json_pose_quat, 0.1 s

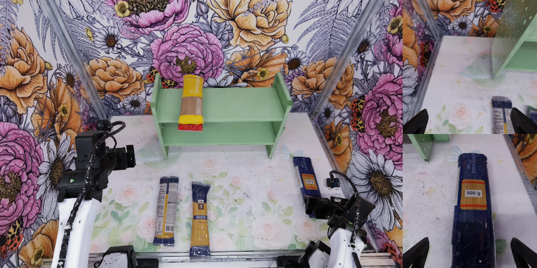R 215 -393 82, 77 -5 -63, -7 -100 0, 94. L 290 327 306, 80 7 -60, 8 -100 -1, 94. Camera -138 57 894, 64 -1 -77, -2 -100 0
{"right": {"position": [0.215, -0.393, 0.082], "rotation": [0.013, 0.903, -0.033, 0.428], "gripper": 0.094}, "left": {"position": [0.290, 0.327, 0.306], "rotation": [0.022, -0.895, -0.031, -0.445], "gripper": 0.094}}

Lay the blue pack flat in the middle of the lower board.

{"left": {"position": [0.287, 0.324, 0.306], "rotation": [0.000, -0.887, 0.001, -0.462]}}
